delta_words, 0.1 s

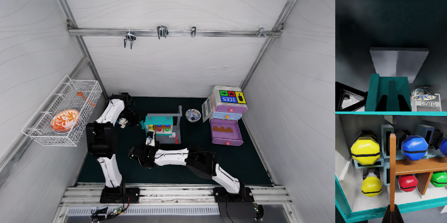R -72 747 430, 18 16 97, 98 -2 -18, 3. L -167 721 487, 42 91 -1, -1 2 100, 10. Camera 865, 1 76 64, 100 -1 0

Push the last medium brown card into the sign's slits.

R left 1 away 7 tipaway 0 close 3 L close 10
